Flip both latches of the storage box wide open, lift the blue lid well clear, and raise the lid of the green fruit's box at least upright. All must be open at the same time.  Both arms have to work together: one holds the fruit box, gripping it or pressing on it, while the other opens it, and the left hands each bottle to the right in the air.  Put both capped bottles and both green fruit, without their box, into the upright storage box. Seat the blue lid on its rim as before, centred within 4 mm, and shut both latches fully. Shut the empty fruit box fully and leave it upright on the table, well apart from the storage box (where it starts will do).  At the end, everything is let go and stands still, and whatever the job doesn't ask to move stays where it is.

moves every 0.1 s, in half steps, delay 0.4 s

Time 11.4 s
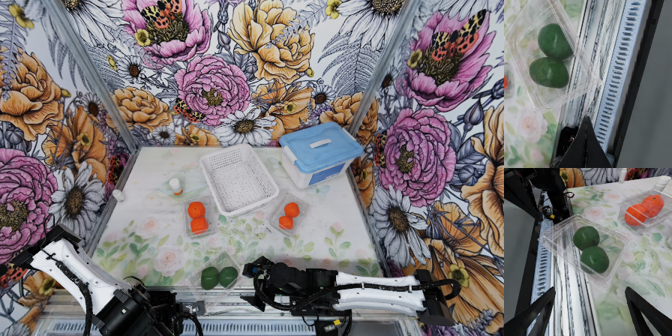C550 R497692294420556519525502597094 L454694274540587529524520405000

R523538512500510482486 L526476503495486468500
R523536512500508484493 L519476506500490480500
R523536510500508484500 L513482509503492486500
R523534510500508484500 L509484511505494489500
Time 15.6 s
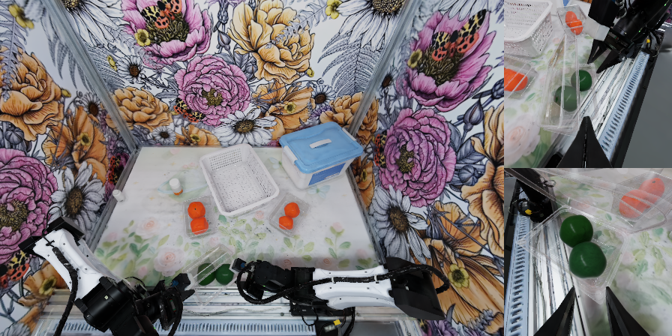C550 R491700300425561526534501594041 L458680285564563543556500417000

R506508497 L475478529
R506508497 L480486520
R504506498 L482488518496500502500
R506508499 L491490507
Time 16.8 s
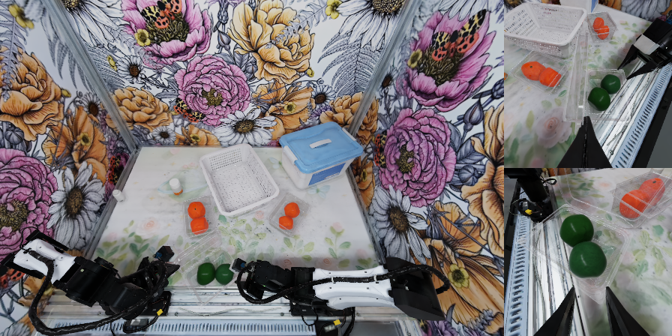C550 R491700300425561526533501594041 L445675301557563552566502425000

R504506500 L511490491493506495500
R504506500 L511490491493504495500
R504506500 L511490491493504493500
R504506500 L511490491495504492500
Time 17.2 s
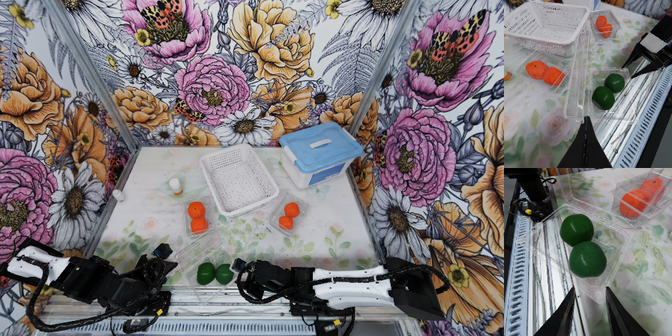C550 R491700300425561526533501594041 L444675302556564552566504425000

R504504500 L509490493495502492500
R504504500 L508490495497500494500
R504504500 L504492498
R502504500 L502494500
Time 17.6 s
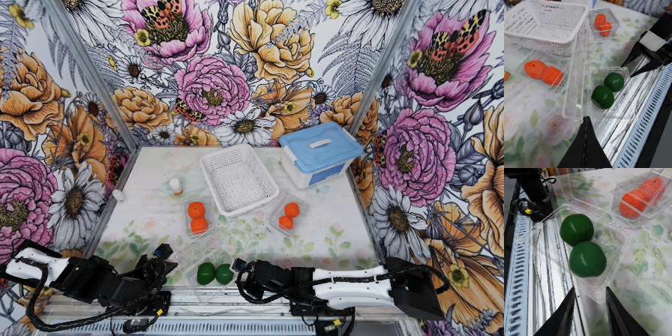C550 R491700300425561526533501594041 L444675302557565551565503424000

R502504500 L500496502
hold
hold
hold
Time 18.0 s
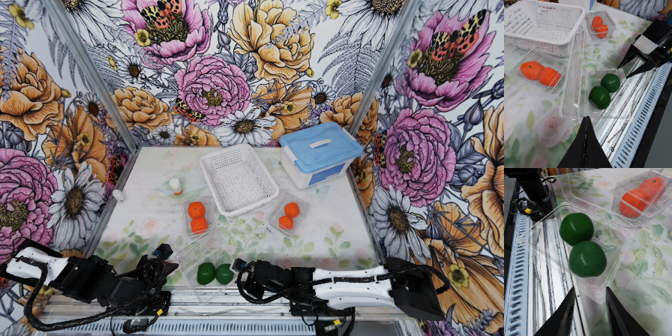C550 R491700300425561526533500594041 L445674301559564549564501423000

hold
hold
L495500509
L491500513
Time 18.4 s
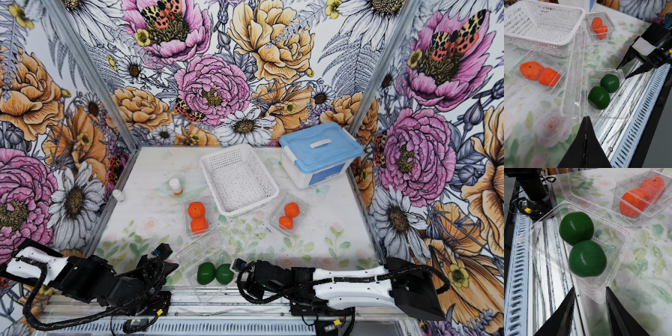C550 R491700300426562526533500594041 L445674301559564549564500423000

L489500513
L493502509500508502500
L494506505500512502500
L496506502500514502500
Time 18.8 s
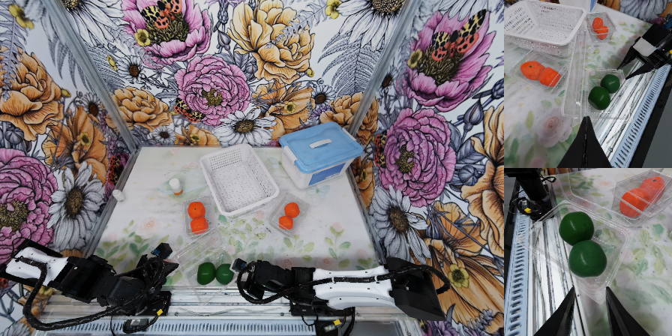C550 R491700300426562526533500594041 L444673302558564551566500425000

L505510491500518504500
L511514485498518504500
L514516482498518504500
L511514487498514504500
